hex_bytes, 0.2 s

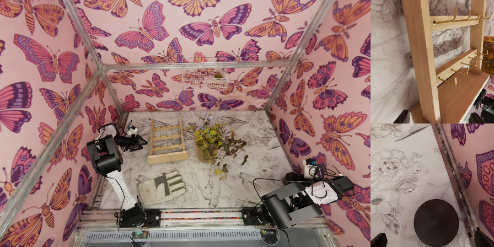R 561 794 285, 15 76 63, 97 1 -23, 90. L -276 804 495, 75 64 16, 64 -76 5, 60. Camera 904, -2 77 64, 100 2 0

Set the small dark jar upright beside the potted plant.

7E58317DC7D47FB811005800800800800800800562
